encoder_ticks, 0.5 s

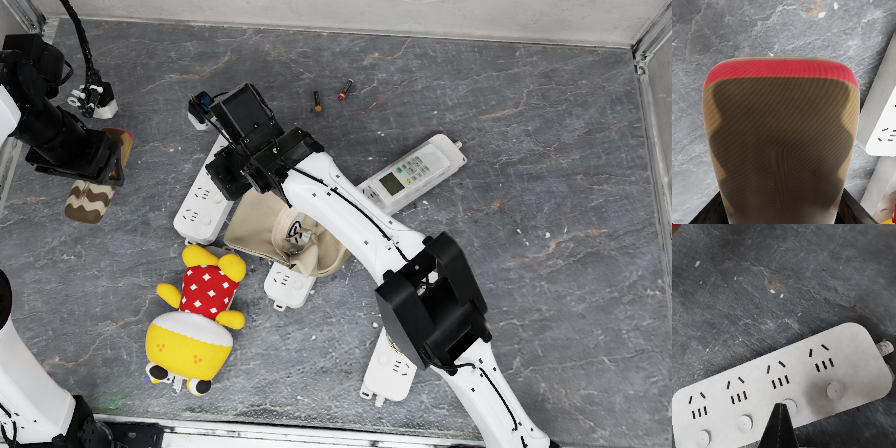R joints 44 143 126 -37 -12 0, 425 156 71, 27 55 -79, 77 -62 -17, 0. L joints 8 116 101 -75 5 17, 386 339 103, -2 -10 -100, -17 -98 10, 62. Camera 60 -44 841, 34 2 -94, 6 -100 0
2550,3679,3487,1628,1914,2050,0,2133,3372,3192,1193,2105,2246,62

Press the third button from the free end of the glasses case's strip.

2551,3707,3471,1642,1916,2049,0,2133,3372,3192,1193,2105,2246,56
